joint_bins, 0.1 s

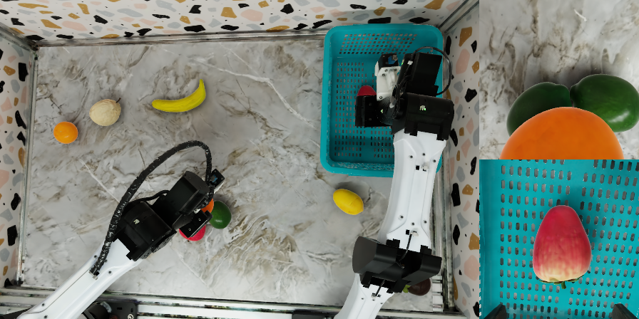R joints -11 145 142 -73 -5 -13, 538 -393 87, 26 4 -96, 5 -100 -3, 75. L joints -42 115 96 -63 0 3, 307 25 102, 10 -11 -99, -71 -71 1, 60. Camera 361 -167 854, 7 12 -99, 1 -99 -12

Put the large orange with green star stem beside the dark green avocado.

128 128 128 128 128 128 205 128 128 128 128 128 128 137
